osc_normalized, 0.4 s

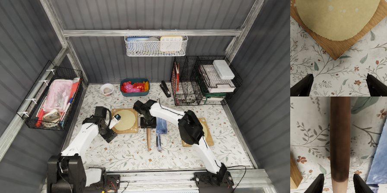R 307 40 28, -1 -1 -100, -3 -100 1, 45. L 259 294 81, 28 -1 -96, -69 -70 -19, 88. Camera -117 65 882, 63 -1 -77, -2 -100 -1

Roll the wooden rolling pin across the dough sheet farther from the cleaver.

[0.000, 0.001, 0.000, 0.000, 0.000, 0.000, -0.02, 0.000, 0.000, 0.000, 0.000, 0.000, 0.000, -1.00]
